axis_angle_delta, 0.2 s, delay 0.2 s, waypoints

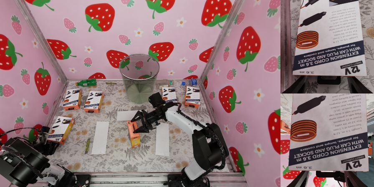R 236 -28 181, -21 85 -49, -97 -23 0, 65. L 196 471 36, 58 -8 -81, -16 -99 -1, 72. Camera -116 -57 885, 63 0 -77, -1 -100 0

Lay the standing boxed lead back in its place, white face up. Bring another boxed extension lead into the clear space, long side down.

right position: -0.1 0.2 -0.3; rotation: -0.52 -0.85 0.00 1.3; gripper: 6.4
left position: -0.1 -0.1 -0.6; rotation: -0.50 0.86 -0.05 1.3; gripper: 7.2
